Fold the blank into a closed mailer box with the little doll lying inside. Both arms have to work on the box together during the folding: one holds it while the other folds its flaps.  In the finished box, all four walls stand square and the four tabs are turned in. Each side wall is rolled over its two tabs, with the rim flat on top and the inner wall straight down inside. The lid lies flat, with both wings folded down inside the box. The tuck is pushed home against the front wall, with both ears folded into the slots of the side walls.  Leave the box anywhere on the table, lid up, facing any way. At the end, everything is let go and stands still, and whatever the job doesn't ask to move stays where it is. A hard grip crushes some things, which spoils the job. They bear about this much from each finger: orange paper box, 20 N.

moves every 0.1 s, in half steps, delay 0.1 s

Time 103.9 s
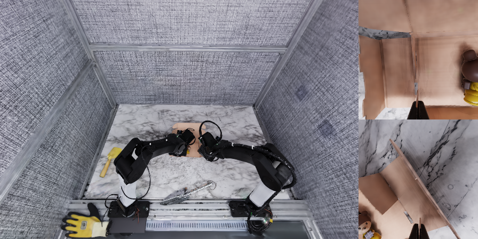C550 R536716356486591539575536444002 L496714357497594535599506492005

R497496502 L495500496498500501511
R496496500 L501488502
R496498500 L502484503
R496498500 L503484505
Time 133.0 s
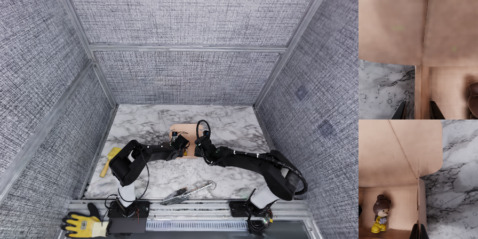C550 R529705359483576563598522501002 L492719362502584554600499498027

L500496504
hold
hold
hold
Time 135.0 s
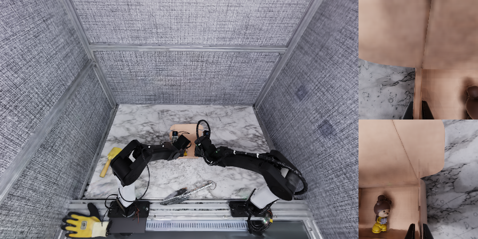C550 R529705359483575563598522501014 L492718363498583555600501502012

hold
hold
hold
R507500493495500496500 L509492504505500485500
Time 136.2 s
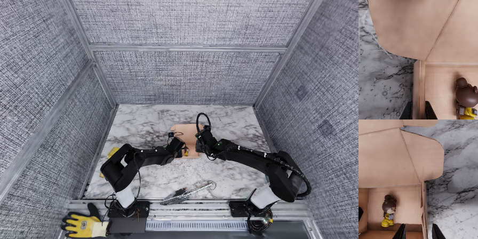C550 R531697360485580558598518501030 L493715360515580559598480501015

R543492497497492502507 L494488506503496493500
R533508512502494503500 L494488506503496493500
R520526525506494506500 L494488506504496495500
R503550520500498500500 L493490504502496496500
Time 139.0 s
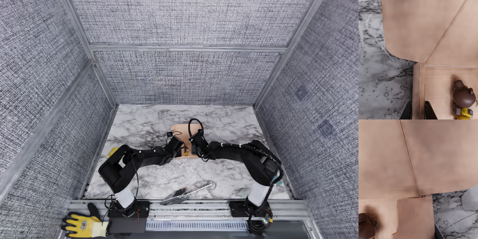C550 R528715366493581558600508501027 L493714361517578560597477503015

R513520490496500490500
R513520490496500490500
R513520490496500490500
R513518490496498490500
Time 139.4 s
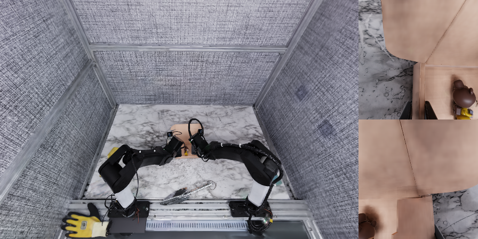C550 R528715366494581558600507501027 L493714361517578560597477503015

R510518489496498493500
R510518489494498494500
R507518489495498496500
R505516490493498497500
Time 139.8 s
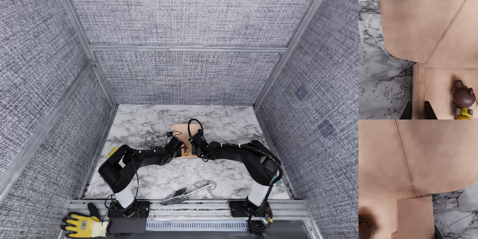C550 R528715366496581559600504501027 L493714361517578560597477503015

R504516488494500499500
R500514488493498500500
R500514488494498501500
R496510490494498501500
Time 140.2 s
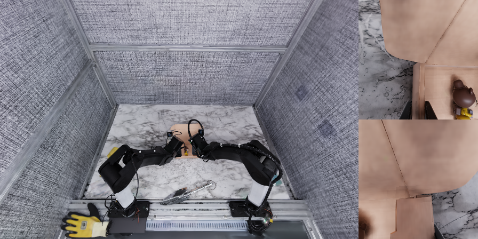C550 R530715366498580560600502501027 L493714361517578560597477503015

R496512490494498501500
R496510490494498501500
R495510489494498501500
R495510489494498501500
R495510489494498501500
R496510490494498501500
R495510489494498501500
R495510489494498501500
R495510489494498501500
R496508490494498501512
R498506489491496501512
R505478481490498504507
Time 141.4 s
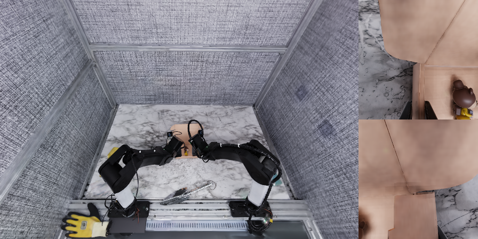C550 R530718364498582557600501502035 L493714361517578560597477503015

R506434480495502508500
R505402481499502514500
R500376488507502519500
R494370499514504522500
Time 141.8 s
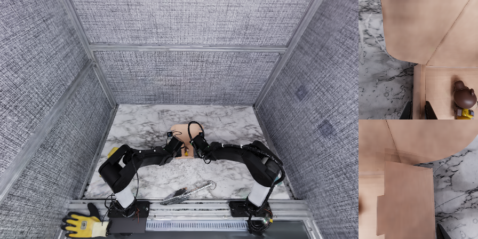C550 R532716359497587549600502503038 L493714361517578560597477503015

R493376504515504521500
R495392515516502523500
R497398525518500526500
R506410529520500525500
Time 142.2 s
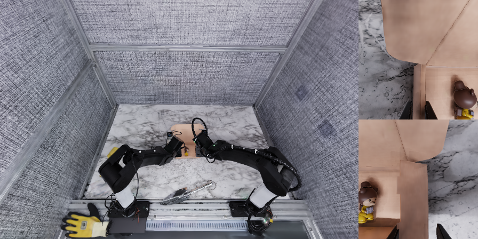C550 R532706356491586549600508504038 L493714361517578560597477503015

R516424530518502522500
R520440525518502517500
R513446525517500516500
R504444526518500515500
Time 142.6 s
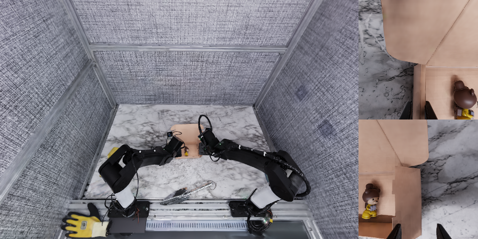C550 R536703356487586549599513503038 L493714361517578560597477503015

R502438529520502513500
R503436531522504512500
R509438530522506512500
R512440530522506510500
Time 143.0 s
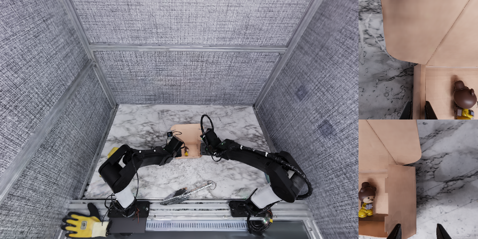C550 R537704356486587548599514503038 L493714361517578560597477503015

R506440529522504510500
R500440531522504510500
R497440530522504510500
R497440530522504512500
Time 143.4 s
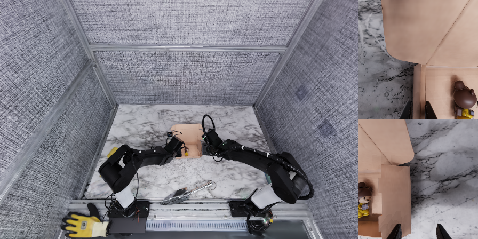C550 R539704356486587548599514502038 L493714361517578560597478503015

R497440530522504512500
R497440530522504512500
R495446526520502509500
R495462519515502505500
R498480515508502502500
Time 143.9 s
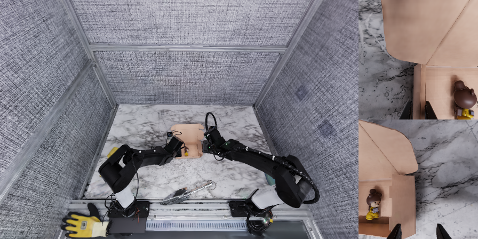C550 R539698358483582554598519503038 L493714361516578560597478503015

R499490510
R498492508
R499492506
R499494506
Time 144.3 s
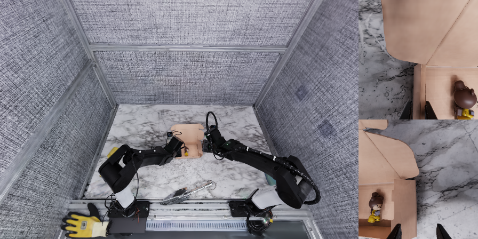C550 R539697359483581556598519502038 L493714361516578560597478503015

R499496503
hold
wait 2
R497510514504496502500
R494518529510490505500
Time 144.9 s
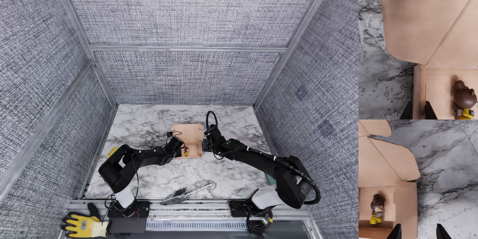C550 R538696360483580557598519502038 L493714361516578560597478503015

R506544529507492503500
R519578516497494499500
R517594501491496496500
R511586495490496499500
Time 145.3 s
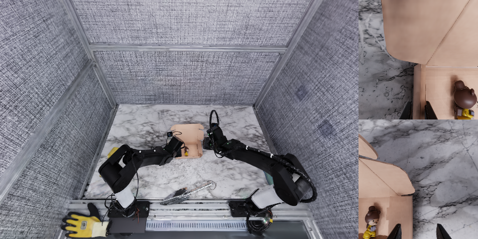C550 R541700366482577561598520503038 L493714361516578560597478503015

R498568497494496501500
R493560497497496502500
R492556491493498500500
R491558482489500497500
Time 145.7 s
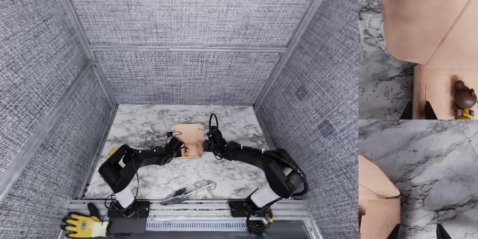C550 R542707367483578560598520503038 L493714361516578560597478503015

R483546480489500497500
R476536480492500498500
R468528482493500500500
R467520488
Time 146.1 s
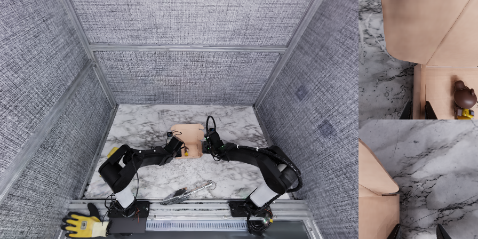C550 R540712366483580558598518504038 L493714361516578560597478503015

R472512489493500500500
R481508484492500498500
R494500483491500496500
R503496482490500495500
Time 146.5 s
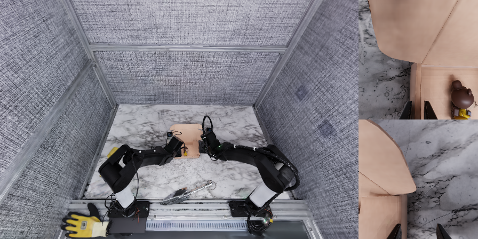C550 R535710366482579558598519504038 L493714361516578560597478503015

R502490485491502494500
R497482488494504494500
R491482489
R488488488497502499500
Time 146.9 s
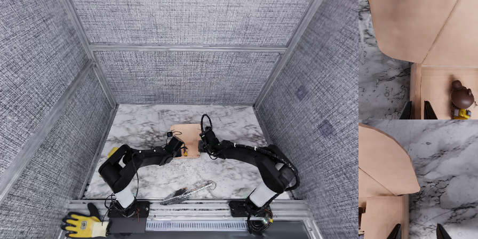C550 R535708366484581557598517504038 L493714361516578560597478503015

R488494488
R493498488497500499500
R494498490
R496502490
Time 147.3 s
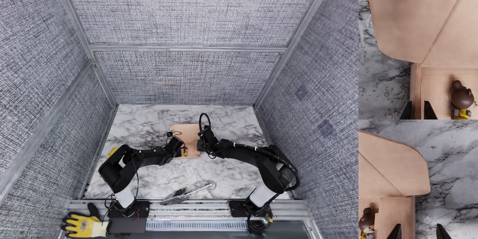C550 R533706366484580558598517504038 L493714361516578560597478503015

R498504489
R498504489
R498504489
R498504489
R498504489
R500502493
R501502494
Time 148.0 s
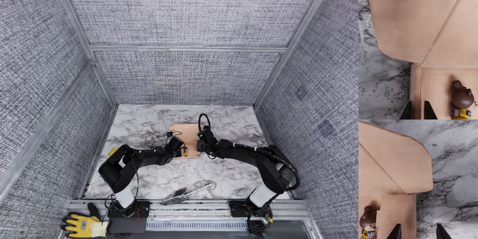C550 R532706365484581557598517504038 L493714361516578560597478503015

hold
hold
hold
R497500499499502498500
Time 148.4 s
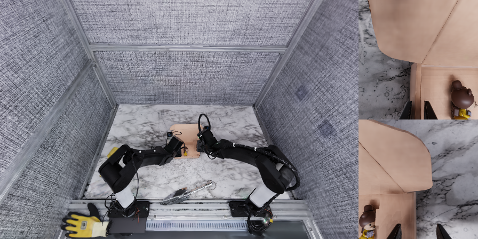C550 R532707365484581556599517503038 L493714361516578560597478503015

R493502497500504496500
R482502497499504494500
R474504500500502493500
R472512503
R474526504500500496500
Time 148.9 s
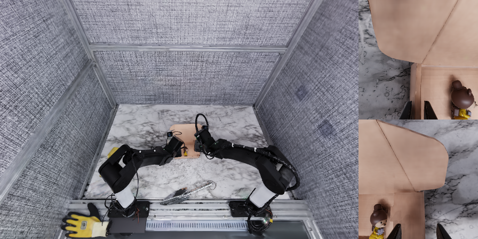C550 R529704364485580558599516503038 L493714361516578560597478503015

R487540501496500493500
R497544502498500492500
R499544506498502492500
R497544507499502491500
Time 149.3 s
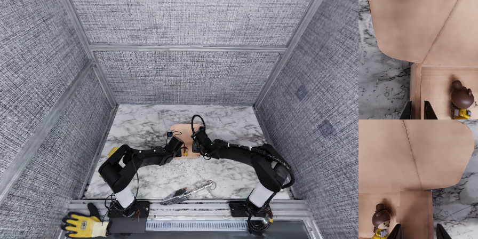C550 R526706364486581557599514504038 L493714361516578560597478503015

R500546504499500491500
R503546505499500491500
R503536505501500494500
R509538504500498493500
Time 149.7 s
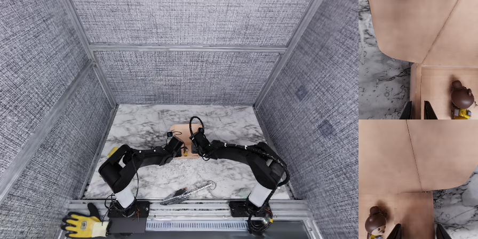C550 R526710365489581558599512503038 L493714361516578560597478503015

R516542499498498492500
R520546497495498489500
R518544496495498489500
R516546495496498486488
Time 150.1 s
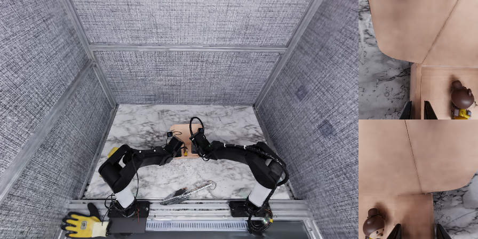C550 R526711365489580559599511503038 L493714361516578560597478503015

R517548494495500484488
R517550494494500483493
R516546495495500484500
R513538494494498487500
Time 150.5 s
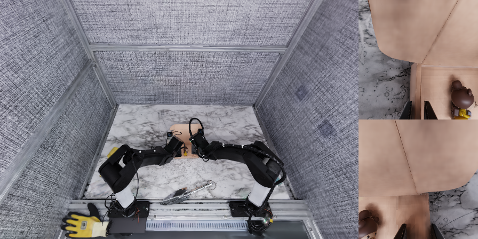C550 R527713365492581558600508503027 L493714361516578560597478503015

R510532494496498490500
R509530495495498491500
R509530495495498491500
R509530495495498491500
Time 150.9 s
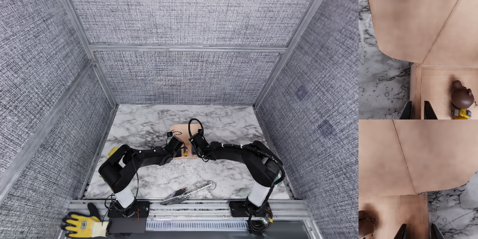C550 R528714365493581558600507502027 L493714361516578560597478503015

R509526495496498493500
R505516497
R503508498
R503506498
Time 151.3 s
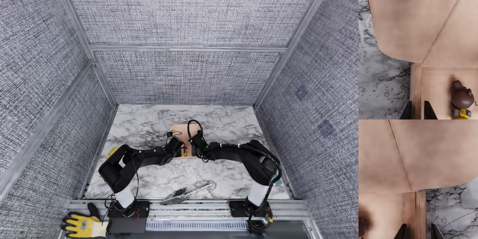C550 R528717365495582557600504503027 L493714361516578560597478503015

R503504498
R502504499
hold
hold
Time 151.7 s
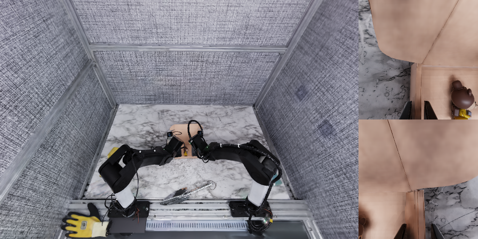C550 R529717364495582557600504503027 L493714361516578560597478503015

hold
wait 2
R502500499501502497495
R503500498500502496495
R498500497500502496494
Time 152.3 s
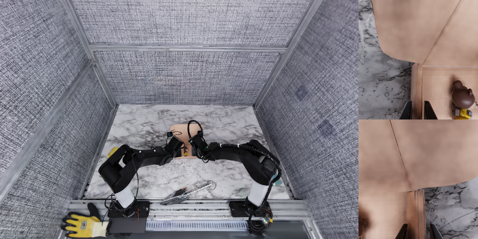C550 R529717364496582557600503503023 L493714361516578560597478503015

R495500496500500496494
R493498497500500496494
R493496500500500496494
R494494501501500497494
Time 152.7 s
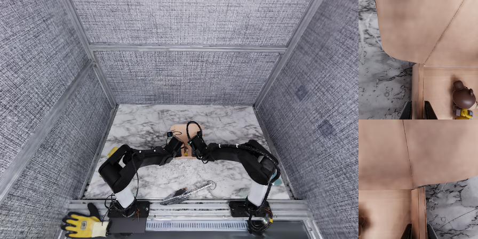C550 R529718364497582557600501504015 L493714361516578560597478503015

R492492502499500498495
R492492502
R492490502
R492492502
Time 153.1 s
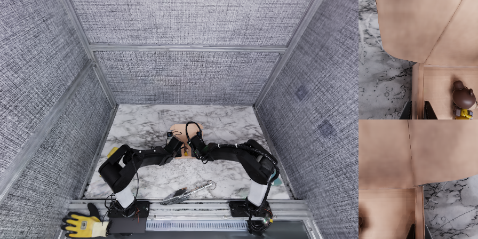C550 R528718364499582557600499504007 L493714361516578560597478503015

R494494501
R497496502
R497496502
R497496502
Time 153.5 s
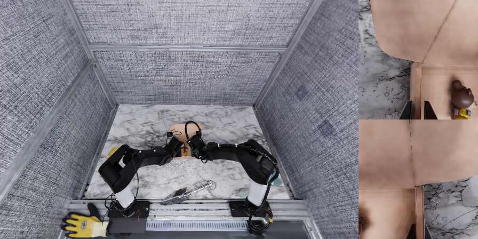C550 R528718364499583556600499504007 L493714361516578560597478503015

R497498502
hold
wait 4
R498498501501500502510
R498498501501500502510
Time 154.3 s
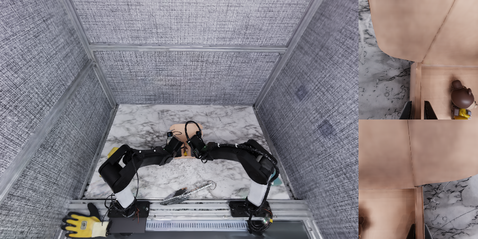C550 R528718364499583556600499503009 L493714361516578560597478503015

R498498501501500502505
hold
hold
hold
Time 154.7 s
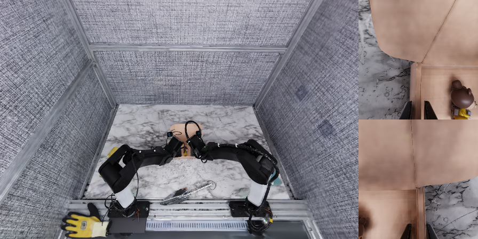C550 R528717364498582557600500503016 L493714361516578560597478503015

R498484492501500509500 L491494489496498505500
R495466484500500519500 L482488478493496511500
R498436473503500531500 L486458473495496510500
R501408464505500539500 L495424477500496507500
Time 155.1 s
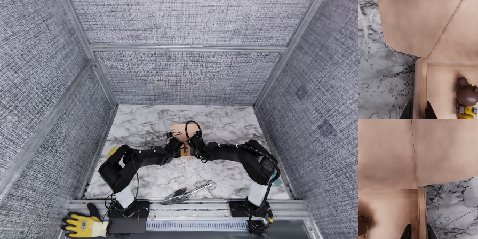C550 R527716363496582557600503503016 L491715360513581557598481504015

R499406479511486538500 L509410495512510497500
R495422496515472533500 L515418509520524490500
R501460509515464521506 L507450515520534490507
R508484514516458514506 L502470515518542491507
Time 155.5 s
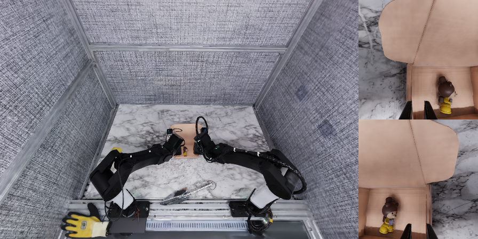C550 R527701361477575562597522509017 L493703360518577561598478499016

R509488515517454513506 L495482515518544491507
R508480516520452513500 L497476514521548489500
R506470517523452514500 L499470514525548487505
R502466518524450516500 L501464516527550486500
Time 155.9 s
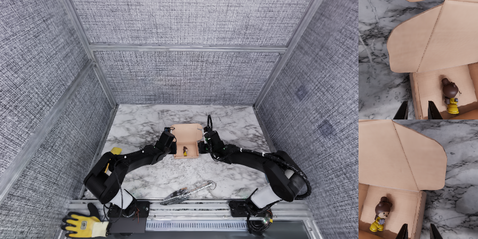C550 R531702364464571560593525525024 L488703363530573561595475483024

R504470514524450516506 L503464517527550486505
R506472513524450516506 L502464515527550486500
R505474509524450516506 L503464512528552485505
R505478509523450514500 L501468509527552486500
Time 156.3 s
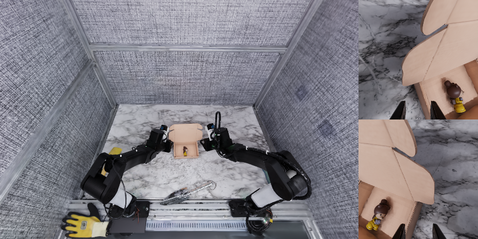C550 R535700369450563559586528543030 L484701367544566560589472465029

R506486506522450512505 L501472509527552486505
R507494503519450512500 L501480506525552487500
R506494501519450512500 L502486503523552488505
R502486503520452513500 L504482502523548488500
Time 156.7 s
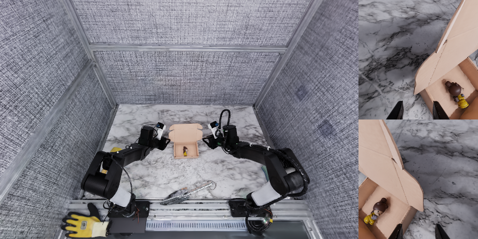C550 R539699372437556553575529559036 L480700370559558556580471447035

R498478504520458513500 L510476501521542489500
R495478503518470510500 L513470506520530490500
R497482502511480507500 L512470509516520492500
R500488504508488505500 L506476510513514494500
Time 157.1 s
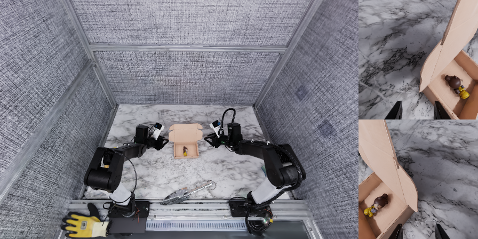C550 R540698374428551547565528571036 L479700371568553550571470436037

R505492509505492504500 L500482512509508495500
R510496508505496504500 L497484514509506495500
R505498504502496503500 L502484511507506496500
R503498501502494503500 L507482507510508496500
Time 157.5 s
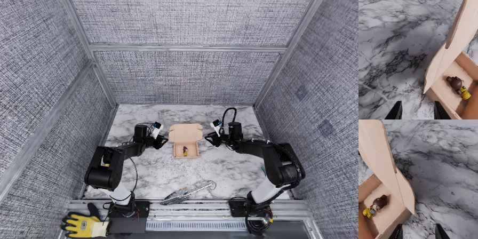C550 R541697375427550547564527572036 L477700372569552550570470435037

R499496498502494503500 L510480505510508496500
R499496498504494502500 L509482504510508496500
R499494498504494502500 L509482504507508496500
R499494498504494502500 L509482504507508496500
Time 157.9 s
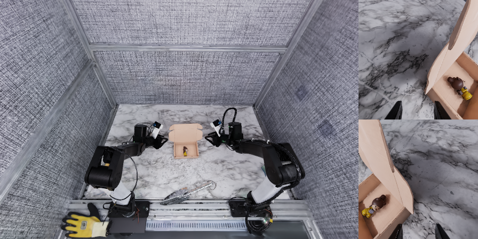C550 R541698375427550547564527572036 L477700373569552551570471435037

R499496498502494503500 L508484502507506496500
R500496500 L506490501505504497500
L503496501
hold
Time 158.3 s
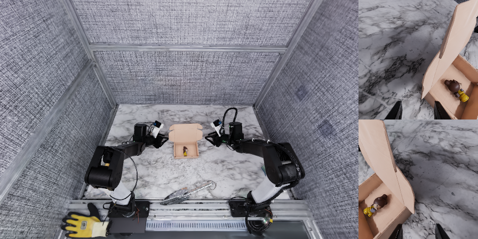C550 R541697375425548546562527573036 L478698373571549550568471432037

hold
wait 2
R493500507 L500502500498498501500
R485500514498502501500 L502500503497496502500
R472500520 L511496510498494501500
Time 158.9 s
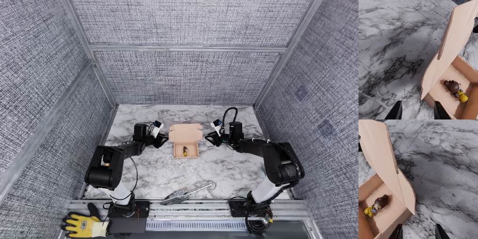C550 R541697376425548545562527574036 L479697373572549550567471432037

R461500521500504500500 L522494517498494501500
R454502517 L532496522498494501500
R454506517499506498500 L544500522
R464504506497506499491 L540502508498494501489
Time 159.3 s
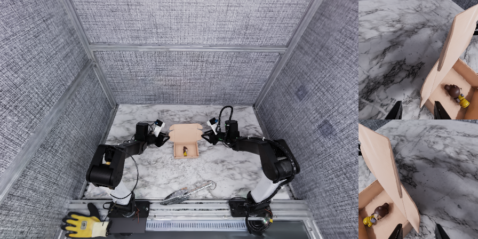C550 R535697378424547544560527575036 L481697375571549550568472432037

R474504495496506498491 L534500498497496499489
R488500488496510498489 L519494493498490501487
R497498488498514497493 L508494490498486504493
R508496490498528492494 L498496492498474508494
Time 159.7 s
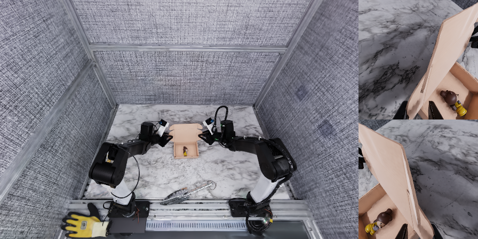C550 R530697378424548544561527575023 L486698375571550550568472433023

R514494492498538489500 L490494492497464511500
R510490489499544487500 L494492490498456513500
R507490489501548486500 L495492489497452514500
R506494487499550484500 L499496487498452515500
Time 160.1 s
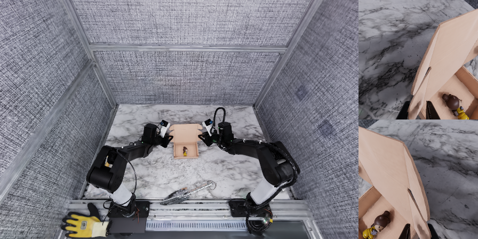C550 R530697377433552553571524566019 L487697374561553559578476442019

R508496486499552484500 L496500486496450517500
R513500490498554482500 L492504486494446518500
R517506490497558480500 L487506490494442518500
R517508494497560480500 L487502494497440518500
